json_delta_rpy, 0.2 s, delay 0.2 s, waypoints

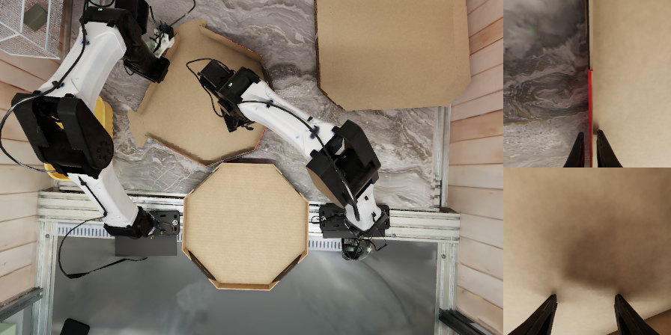R 296 7 16, -1 -1 -100, 36 -93 0, 59. L 426 252 19, -2 0 -100, -47 -88 1, 13. Camera 139 -13 739, 2 0 -100, -3 -100 0

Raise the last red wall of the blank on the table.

{"right": {"position": {"x": 0.1, "y": 2.0, "z": -11.0}, "rotation": {"roll": -0.3, "pitch": -0.1, "yaw": 0.0}, "grip": 0.64}, "left": {"position": {"x": 0.8, "y": 2.3, "z": 8.6}, "rotation": {"roll": 0.1, "pitch": -0.6, "yaw": 0.5}, "grip": 0.16}}
